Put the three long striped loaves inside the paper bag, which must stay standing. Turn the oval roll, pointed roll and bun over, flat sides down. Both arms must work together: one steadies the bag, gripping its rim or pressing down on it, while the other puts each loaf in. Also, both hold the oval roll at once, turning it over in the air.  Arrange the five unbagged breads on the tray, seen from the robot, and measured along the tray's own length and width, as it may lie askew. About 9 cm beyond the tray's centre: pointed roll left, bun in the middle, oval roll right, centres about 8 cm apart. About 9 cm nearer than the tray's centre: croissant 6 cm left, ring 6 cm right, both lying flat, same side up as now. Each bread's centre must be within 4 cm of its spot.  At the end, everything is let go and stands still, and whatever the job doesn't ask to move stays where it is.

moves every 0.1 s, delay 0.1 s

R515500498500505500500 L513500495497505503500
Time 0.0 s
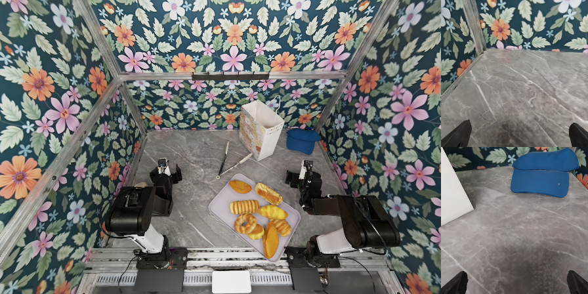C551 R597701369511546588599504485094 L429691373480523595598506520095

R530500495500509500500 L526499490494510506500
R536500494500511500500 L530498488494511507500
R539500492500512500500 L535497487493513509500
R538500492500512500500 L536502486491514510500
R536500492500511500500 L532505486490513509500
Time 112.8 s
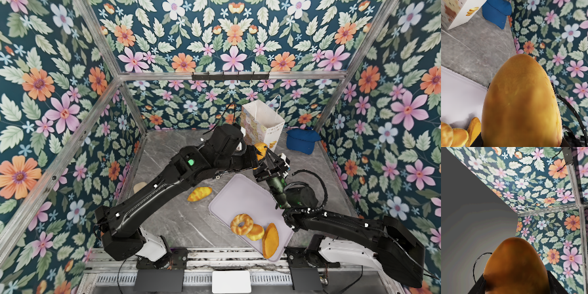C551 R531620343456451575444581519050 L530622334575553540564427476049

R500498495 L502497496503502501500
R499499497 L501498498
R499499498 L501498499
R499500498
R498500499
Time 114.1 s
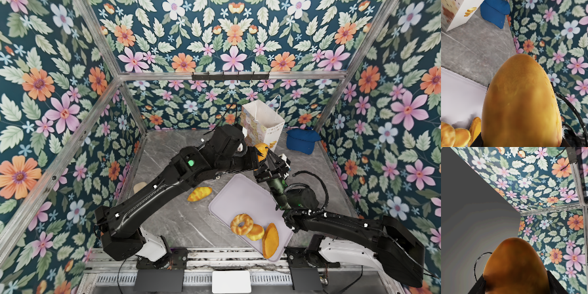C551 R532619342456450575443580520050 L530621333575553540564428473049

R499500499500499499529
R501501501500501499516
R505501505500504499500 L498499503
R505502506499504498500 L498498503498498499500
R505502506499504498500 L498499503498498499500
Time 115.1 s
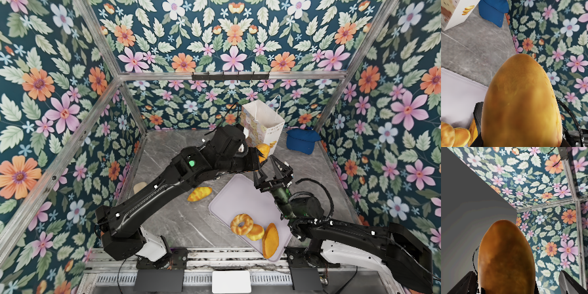C551 R535626333453452574444581517078 L531621333576553538564428472049

R540486488501515501500 L481503496505507501500
R538488494499518498506 L485512497508512502500
R534494500496519495506 L493518499511516502500
R528497503495519493500 L499521502511517501500
R529496503495519493500 L503524504512518501500
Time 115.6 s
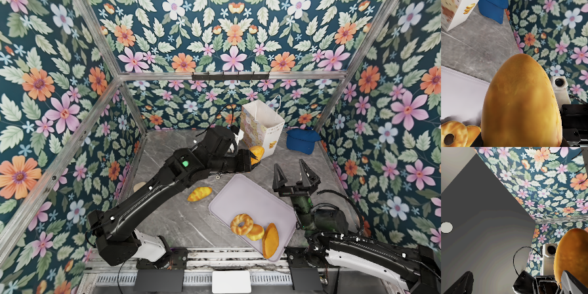C551 R554616327472445579443575532083 L526628334578554533563431463049

R533491500496520494500 L504522504513520500500
R534488498497519496500 L504518503514519500500
R536486496497519496506 L504519503514520500500
R537488496497520495506 L505523503514520500500
R535489496497519495500 L505525504512519501500
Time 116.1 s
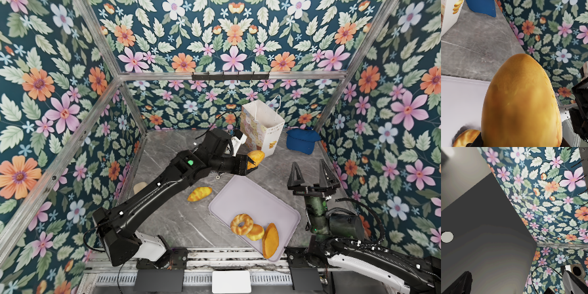C551 R568612325490447584452576543089 L527636337583551523554438444049

R536488496497519496500 L505530505512520502500
R537487496497520495500 L505532505512521502500
R535487496497518496500 L504530503512519501500
R537487495497519496506 L503532503512520501500
R538487496496519495506 L503532503512521501500
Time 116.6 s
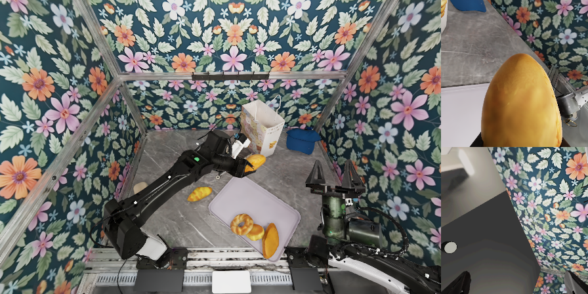C551 R583607322509447584461576552091 L528647341585552512544446428049

R533488497496518495500 L503529503511519501500
R519492499496511495500 L503535503512521502500
R502499504496504494500 L502539502513524502500
R494503506496501494500 L502543504514526503500
R494501504497500496500 L501545505514527503500
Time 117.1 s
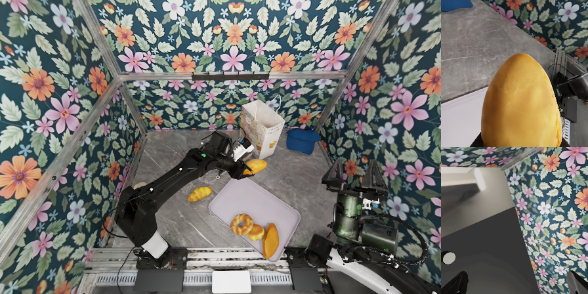C551 R593604321522448583471578556094 L529660345584554500527458413049

R494499503498499497500 L501541503515528502500
R495499503498500497500 L500537502515529501500
R496499503499500497500 L499536501514529501500
R497499502 L499538500513528502500
R496500502 L498541498512528502500
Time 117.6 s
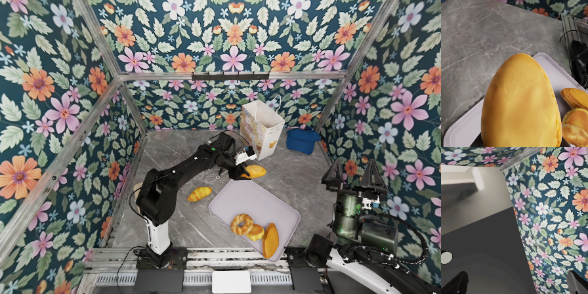C551 R593604321521449583472579555094 L531676352579559487501477403049

R496499501 L496541497511528503500
R498499501 L495541497510528503500
L494541498510528503500
R500498499 L493542497509528503500
R500498498 L492544496509527504500
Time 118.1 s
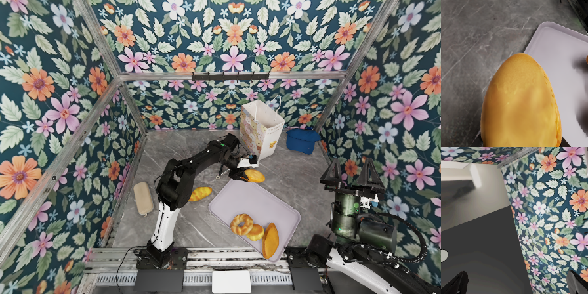C551 R592604322520449584474580554094 L533691357571565475471495404049

R500499499 L491544493506522505500
R501499499 L489541490503516505500
R501499499 L489536489500512505500
L490530490499509504500
L491525490498507504500
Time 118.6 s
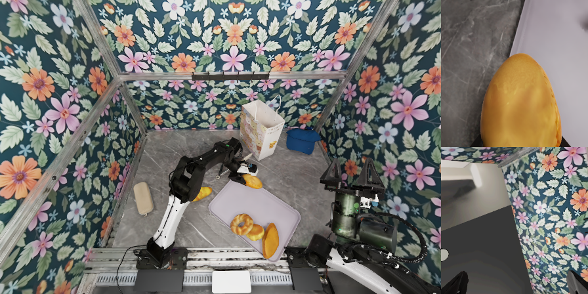C551 R592604322520449584474579555094 L533705358565570469453504412049

L491520490497505504500
L492517490497504504500
L493516490496502503500
L493517490496502503500
L493519489495502503500
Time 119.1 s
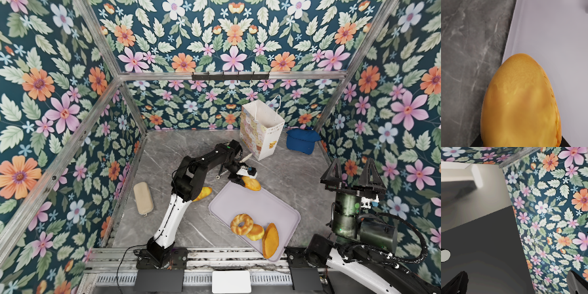C551 R592604321520449583473579555094 L533708359564570469450507413049

L491522487494501504500
L490522486493501505500
L490519485493501505500
L490517485492501505500
L490515485492501505500
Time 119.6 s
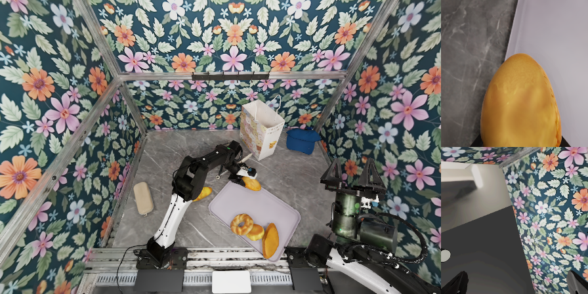C551 R592604321520449583473579555094 L534710359564570470450508414049

L490515484492501505500
L490513485492501505500
L490512485493501505500
L490512486493501504500
L492509488494501503500
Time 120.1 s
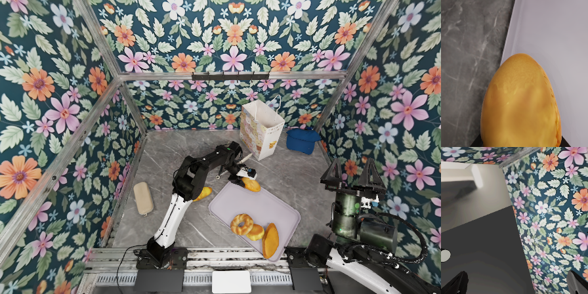C551 R592603321520449583473579555094 L532713358562571467450504414049

L495505493496501502500
L498501497
L500498499
L501497501
L501497502
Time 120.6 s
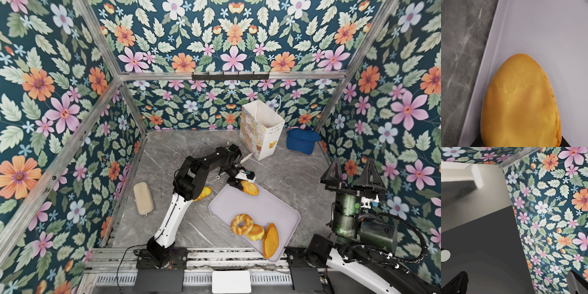C551 R592603321520449583473579555094 L531715355560571464449500414049

L501497502
L502497502
L502497502
L502497502
L502497502
L502497502
L501498501
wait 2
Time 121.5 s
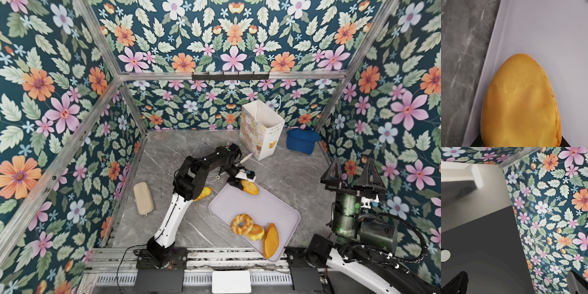C551 R592604321520449583473579555094 L531714356561571464449501414049

hold
L500500499500500500515
L500500499500500500515
L500500499500500500509
hold
hold
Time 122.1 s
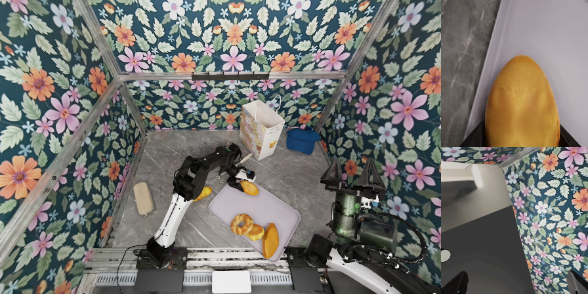C551 R592603321520449583473579555094 L531714356561571464449501414063

hold
L495478501
L489457503
L483443489502499501500
L480434475504498501500
L481444460505498502500
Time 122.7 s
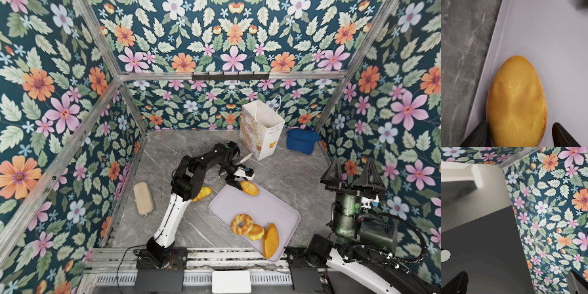C551 R592604321520449583473579555094 L526705354560571464450499413063

L484461457506498504500
L487482458505498505500
L488498460505498507500
L488503463507497507500
L488503466509496506500
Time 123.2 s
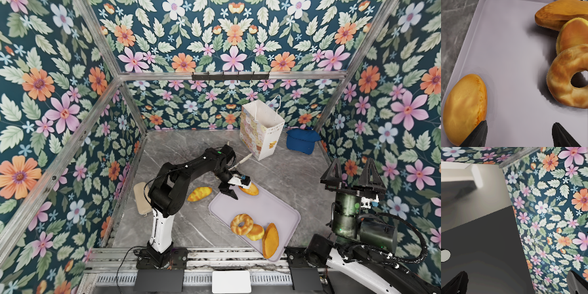C551 R592604321520449583473579555094 L519696334558574465451497413063

L489502467510496505496
L490501469510495504500
L491501473510495504500
L494501483508496503500
L496500488508496503500
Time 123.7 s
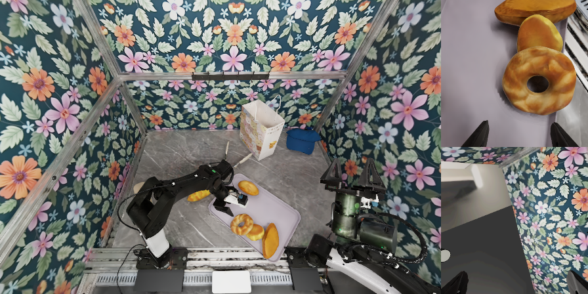C551 R592604322520449583473579555094 L514697317555578469452498412060

L496500491508496503500
L495500488507496503500
L496499490507496503500
L497499494507496502500
L497500496506497502500
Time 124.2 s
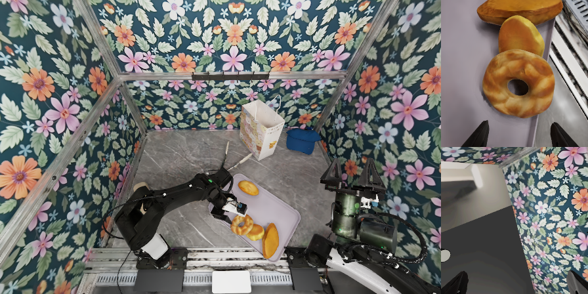C551 R592604322520449583473579555094 L512697311554580472454500411060

L497500497506497502500
L498499498506497502500
L498499497506498502500
L498499498506498502500
L499500500506498501500
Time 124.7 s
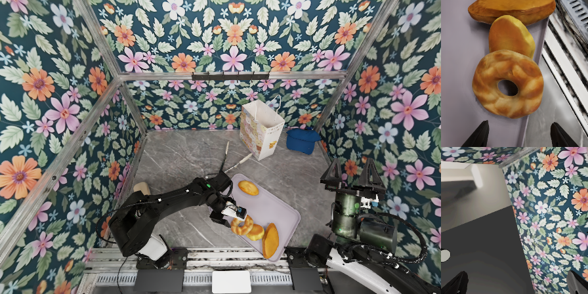C551 R592604322520449583473579555094 L511697307553581473455499411060

L499500502506498501500
L500500504506498501500
L501499505506498501500
L501499505506498501500
L501499505506498501500
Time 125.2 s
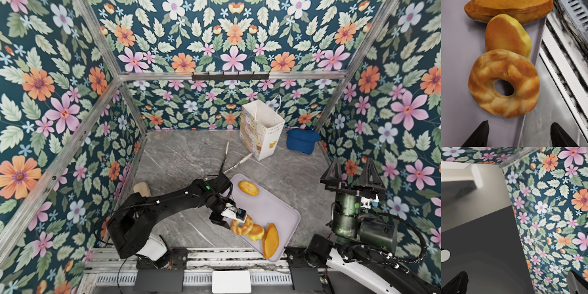C551 R592604322520449583473579555094 L511697307552581474456500410060

L501499505505499500500
L500500504503499500500
L500501503
hold
hold
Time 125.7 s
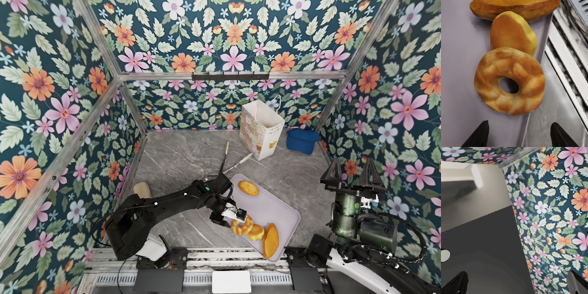C551 R592604322520449583473579555094 L511697308552583478457504410060

hold
hold
L504502492505496502500
L508505484510491504500
L515517481511490504500
L520526489510489503500
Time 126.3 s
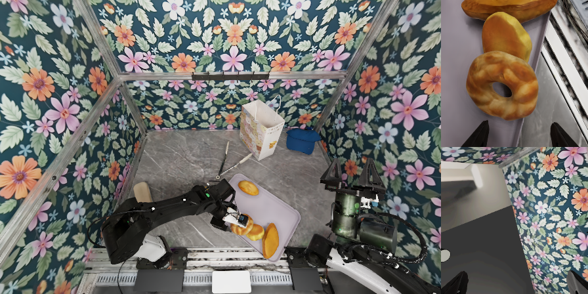C551 R592604322520449583473579555094 L513699301550585484457508410060

L520529500508489502500
L519526505505491501500
L517521506504493499500
L514513507503495498495
L509508505502497498495
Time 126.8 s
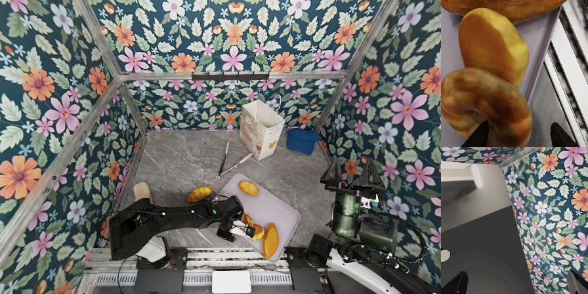C551 R592604322520449583473579555094 L517708299548588493464512407058

L506503505501498499494
L504503503501499500494
L503504503501499500494
L503504502501499500494
L502503502500500500494
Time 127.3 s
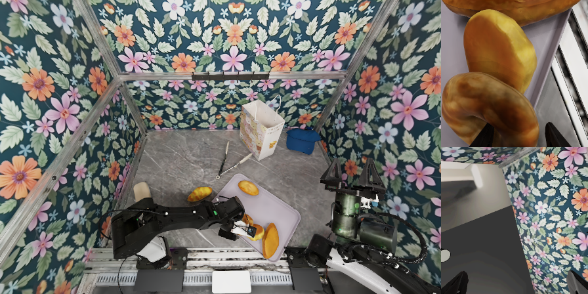C551 R592604322520449583473579555094 L519709300549587495466514407048

L501502501500500501494
L501501500500500500494
L501500500500500500494
L501499500500500500494
L501499500500500500494
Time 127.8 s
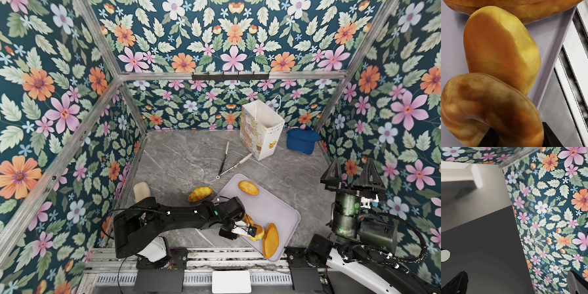C551 R592604322520449583473579555094 L519709300549587495466514407038

L501499500500500500494
L501499500500500500494
L501499500500500500494
L501499500500500500494
L501499500500500500494
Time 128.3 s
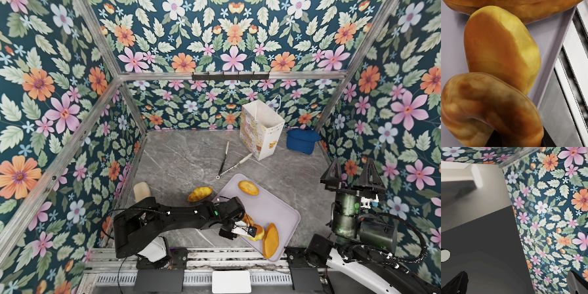C551 R592604322520449583473579555094 L519709300549587495466514407029

L501499500500500500494
L501499500500500500494
L501499500500500500495
L500499500500500500495
L494476503500500500507
L489453505
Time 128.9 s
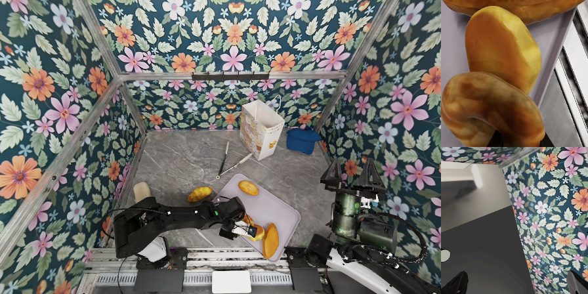C551 R592604322520449583473579555094 L519709300548588495466513407028

L489455505
L491469503
L489494498
L488505496497502504500
L492503498
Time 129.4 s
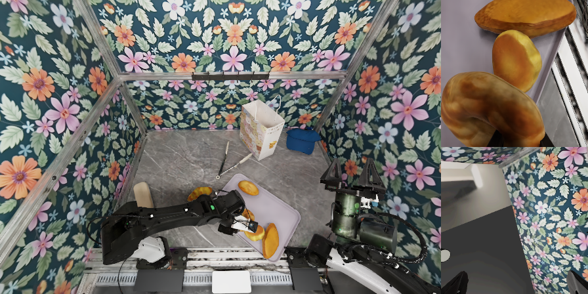C551 R592604322520449583473579555094 L518697301549587496467514407028

L495501500
L497500500
L498500499
hold
hold
